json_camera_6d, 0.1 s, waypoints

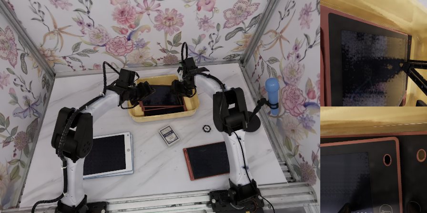R 78 -70 1011, -41 27 87, 91 13 39, 50. L -61 -58 947, 53 -1 84, 71 -53 -46, 77. Camera 847, -2 -55 -84
{"right": {"position": [0.078, -0.070, 1.011], "rotation": [0.006, -0.954, 0.300, 0.912, 0.129, 0.391], "gripper": 0.050}, "left": {"position": [-0.061, -0.058, 0.947], "rotation": [-0.453, -0.848, 0.276, 0.713, -0.530, -0.458], "gripper": 0.077}}

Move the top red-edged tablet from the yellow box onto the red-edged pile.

{"right": {"position": [0.076, -0.071, 1.010], "rotation": [0.020, -0.952, 0.305, 0.886, 0.158, 0.435], "gripper": 0.050}, "left": {"position": [-0.058, -0.089, 0.917], "rotation": [-0.506, -0.821, 0.263, 0.559, -0.545, -0.625], "gripper": 0.077}}
